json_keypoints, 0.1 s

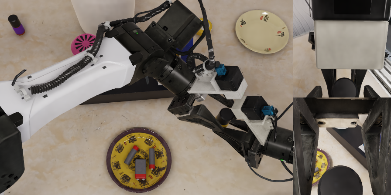R 209 -163 167, 46 79 -40, 86 -51 -1, 27. L 216 -154 205, -45 -77 -45, -87 50 1, 49. Camera 3 -2 745, 41 -2 -91, -1 -100 2
{"right": {"points": [153.0, -257.9, 214.6, 188.4, -151.0, 166.8, 229.0, -175.0, 166.5]}, "left": {"points": [269.5, -61.6, 259.2, 185.8, -137.0, 205.2, 246.0, -171.4, 204.4]}}

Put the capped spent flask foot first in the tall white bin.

{"right": {"points": [153.0, -258.0, 214.5, 200.1, -158.1, 166.5, 217.3, -168.3, 166.4]}, "left": {"points": [269.4, -62.2, 260.8, 185.8, -137.9, 207.0, 246.3, -172.5, 206.7]}}
